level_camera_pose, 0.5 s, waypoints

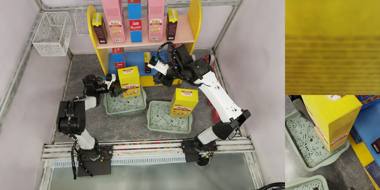R 60 661 444, -62 73 27, 38 -2 93, 32. L -118 795 486, 98 3 20, 20 0 -98, 57. Camera 992, -1 88 47, 100 2 0
R515665361438573527538498593032 L470699372598503520520500402057

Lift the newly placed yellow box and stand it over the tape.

R515665361438573527538498593031 L472699372598503519519499402046
